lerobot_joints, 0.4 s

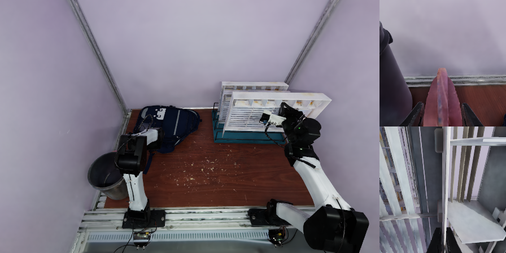R joints -9 63 48 21 -7 -90, 391 -353 375, 99 -5 9, -9 0 100, 3. L joints -7 115 72 -60 -74 -104, 339 427 118, 4 96 -28, 100 -5 0, 41. Camera -116 77 861, 63 0 -78, -1 -100 -1
{"right_j1.pos": -9.2, "right_j2.pos": 62.9, "right_j3.pos": 47.9, "right_j4.pos": 20.6, "right_j5.pos": -7.0, "right_j6.pos": -89.6, "right_grip.pos": 3, "left_j1.pos": -6.9, "left_j2.pos": 115.3, "left_j3.pos": 72.2, "left_j4.pos": -60.4, "left_j5.pos": -73.7, "left_j6.pos": -104.3, "left_grip.pos": 48}

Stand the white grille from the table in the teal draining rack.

{"right_j1.pos": -8.1, "right_j2.pos": 75.9, "right_j3.pos": 55.6, "right_j4.pos": 25.6, "right_j5.pos": -6.0, "right_j6.pos": -89.9, "right_grip.pos": 0, "left_j1.pos": -6.9, "left_j2.pos": 115.3, "left_j3.pos": 72.2, "left_j4.pos": -60.4, "left_j5.pos": -73.7, "left_j6.pos": -104.3, "left_grip.pos": 48}
